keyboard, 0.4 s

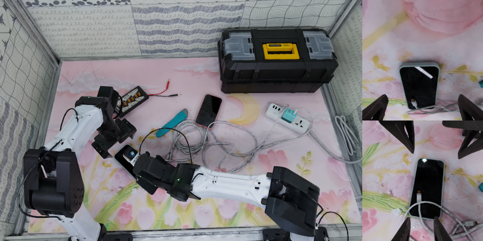R -131 822 231, -54 75 38, 57 0 82, 27. L -221 850 327, 9 99 -7, 70 -2 71, 88. Camera 921, -1 90 44, 100 1 0

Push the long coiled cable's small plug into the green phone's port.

R> a35 f14 w19 k1 l1 x1 L> r1 w1 j1
